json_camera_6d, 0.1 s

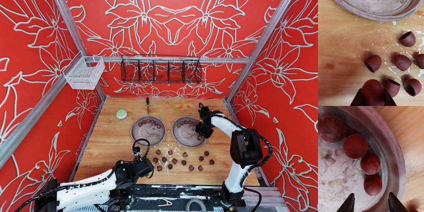R 295 206 905, -2 62 78, 80 48 -37, 44. L -95 347 755, 16 16 97, 98 -16 -14, 28. Camera 861, 1 -66 -75
{"right": {"position": [0.295, 0.206, 0.905], "rotation": [0.605, -0.614, 0.507, 0.796, 0.482, -0.366], "gripper": 0.044}, "left": {"position": [-0.095, 0.347, 0.755], "rotation": [-0.132, -0.975, 0.178, 0.978, -0.158, -0.138], "gripper": 0.028}}

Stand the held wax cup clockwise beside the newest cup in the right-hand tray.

{"right": {"position": [0.288, 0.195, 0.882], "rotation": [0.577, -0.615, 0.537, 0.809, 0.521, -0.273], "gripper": 0.052}, "left": {"position": [-0.099, 0.341, 0.743], "rotation": [-0.110, -0.980, 0.165, 0.966, -0.145, -0.215], "gripper": 0.023}}
